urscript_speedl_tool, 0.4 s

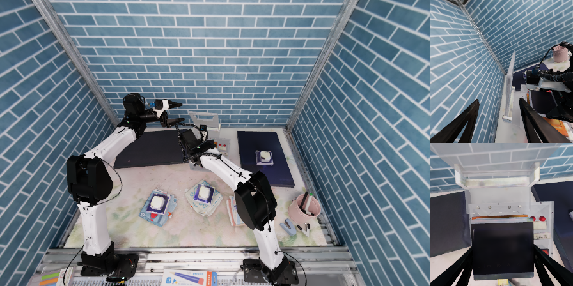R -49 640 501, 11 68 72, 99 -1 -14, 87. L -148 470 569, 98 1 20, 17 48 -86, 66. Camera 800, 1 77 64, 100 -1 0

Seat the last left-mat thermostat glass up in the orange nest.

speedl(in_tool([-0.010, -0.004, 0.020, 0.06, 0.04, 0.01]), a=5) # right
rq_move(129) # right
speedl(in_tool([0.000, 0.000, 0.000, 0.00, 0.00, 0.00]), a=5) # left
rq_move(75) # left
